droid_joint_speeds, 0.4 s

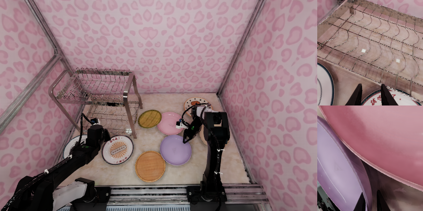R joints 0 126 85 -75 -26 -51, 299 -231 17, -41 44 -80, 58 -56 -60, 15. L joints -13 63 26 0 -18 -22, 322 284 110, 79 14 -60, 26 -96 13, 30. Camera -122 -60 890, 64 0 -77, -1 -100 -1

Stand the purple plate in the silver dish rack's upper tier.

[0.01, 0.00, 0.00, 0.00, 0.00, 0.00, 1.00, 0.00, 0.00, 0.00, 0.00, 0.00, 0.00, 0.69]
